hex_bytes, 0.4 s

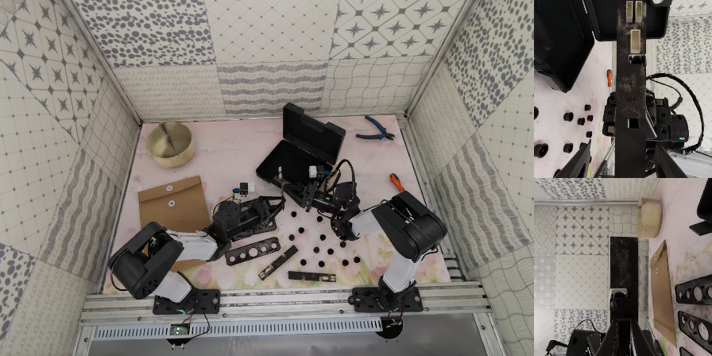R 48 823 447, -92 1 40, 1 100 1, 11. L 19 828 393, 86 14 50, 16 -99 1, 55. Camera 977, -2 86 51, 100 2 0

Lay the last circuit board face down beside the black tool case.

800800800800800800FFF7F18048088087EE7F966E
